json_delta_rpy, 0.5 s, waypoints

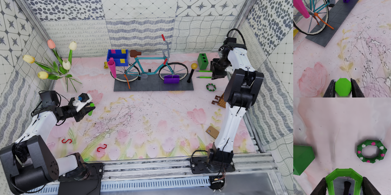R 485 -412 85, 23 7 -97, -97 5 -22, 48. L 286 261 126, 51 -66 -56, -85 -48 -21, 20. Camera -117 2 858, 51 -2 -86, -5 -100 -1

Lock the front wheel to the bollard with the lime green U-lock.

{"right": {"position": {"x": 0.0, "y": 0.0, "z": -12.2}, "rotation": {"roll": 1.0, "pitch": 1.1, "yaw": -0.5}, "grip": 0.05}, "left": {"position": {"x": 30.6, "y": -57.2, "z": 11.9}, "rotation": {"roll": -3.0, "pitch": -23.8, "yaw": -17.6}, "grip": 0.00}}
